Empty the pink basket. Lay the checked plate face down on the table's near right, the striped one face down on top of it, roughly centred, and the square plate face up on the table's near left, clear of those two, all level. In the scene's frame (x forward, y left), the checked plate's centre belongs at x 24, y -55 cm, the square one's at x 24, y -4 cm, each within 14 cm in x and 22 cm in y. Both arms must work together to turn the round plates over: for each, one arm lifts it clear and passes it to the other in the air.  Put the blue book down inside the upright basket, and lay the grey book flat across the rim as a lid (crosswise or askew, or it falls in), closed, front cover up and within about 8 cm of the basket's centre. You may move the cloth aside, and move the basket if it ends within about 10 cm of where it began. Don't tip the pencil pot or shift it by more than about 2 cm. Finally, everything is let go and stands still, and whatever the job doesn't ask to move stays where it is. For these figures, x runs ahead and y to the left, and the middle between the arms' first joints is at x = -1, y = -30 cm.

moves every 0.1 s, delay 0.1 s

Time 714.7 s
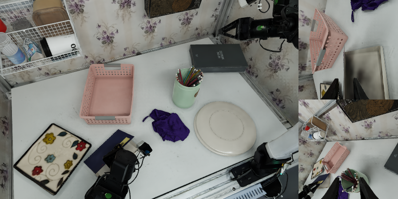C556 R566613399421544542561554558033 L477679316491556582550574455022

hold
L495501503499498500500
L491501506499495500500
L492500506499496500477
L497498505500498500477
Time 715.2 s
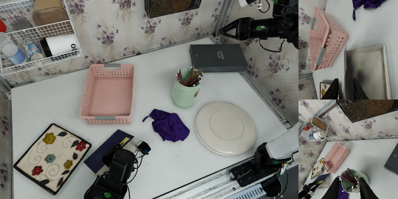C556 R566613399421544542561554558033 L476680316489557581552573456014

L500495504501499500492
L502502499
L502502500
L501502500
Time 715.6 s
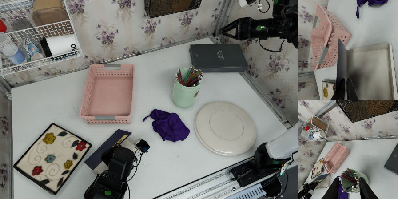C556 R566613399421544542561554558033 L475679318487555582551575458001

L505490495501499501498
L510477491504500504498
L515468485505500507498
L512461483507497509498
L513460478509494511498
